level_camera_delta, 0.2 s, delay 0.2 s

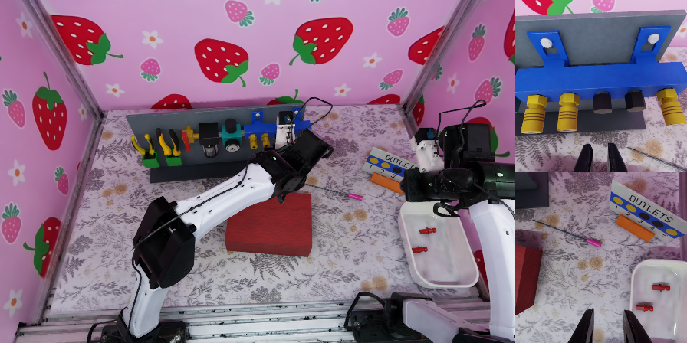R 350 611 364, -2 87 50, 100 0 5, 27. L 65 664 506, -8 57 82, 100 3 7, 12. Camera 874, 1 84 55, 100 -1 0

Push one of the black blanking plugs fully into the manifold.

R500500500500500500501 L503511510519497499488
